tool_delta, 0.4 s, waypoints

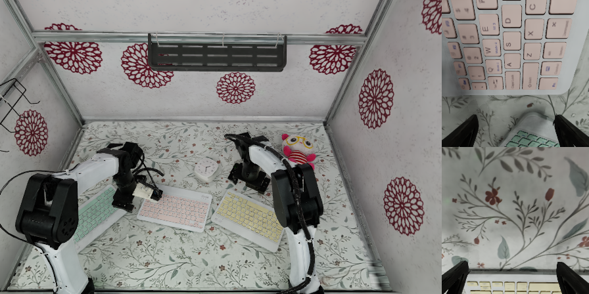R 107 854 506, 1 100 2, 89 0 -47, 92. L -306 849 448, -1 100 -1, -21 -1 -98, 83. Camera 881, 1 77 63, 100 -1 0

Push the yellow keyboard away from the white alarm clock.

R490504531499499500501 L500500500500500500499
